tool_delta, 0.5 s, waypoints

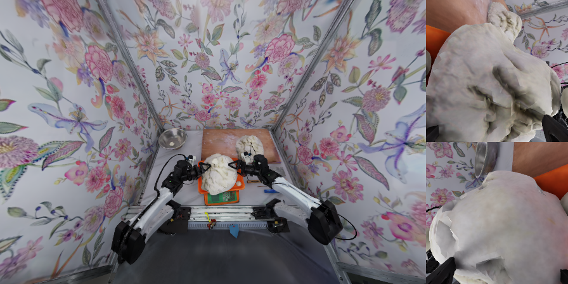R 127 711 362, -85 40 35, 45 89 8, 93. L -47 704 346, 79 38 48, 44 -90 -1, 93. Camera 893, 0 78 63, 100 0 0

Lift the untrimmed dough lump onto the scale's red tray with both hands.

R504477510517502484500 L505523504486504511500
